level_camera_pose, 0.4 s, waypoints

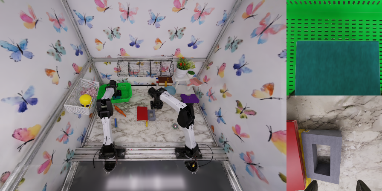R 114 765 474, -3 100 5, 100 3 2, 46. L -304 826 696, -7 89 45, 99 1 15, 80. Camera 888, 0 77 64, 100 0 0
R529691369497600505600503502046 L424707424493589545599501515080

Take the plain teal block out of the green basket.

R536699389506591541594481529046 L424683421492581558599501513040
